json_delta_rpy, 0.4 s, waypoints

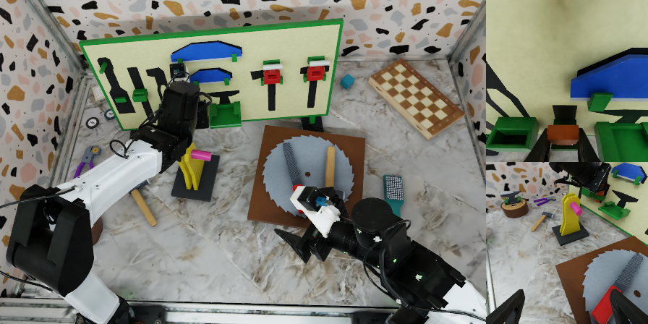R 196 -72 202, 48 76 -43, 84 -54 -1, 87. L 485 166 165, 83 7 -55, 9 -100 0, 26. Camera -13 -21 860, 44 7 -90, 3 -100 -6

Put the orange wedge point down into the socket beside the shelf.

{"right": {"position": {"x": 0.0, "y": 0.0, "z": 0.1}}, "left": {"position": {"x": -0.2, "y": -0.1, "z": -5.2}, "rotation": {"roll": 0.3, "pitch": 0.1, "yaw": -0.3}, "grip": 0.00}}
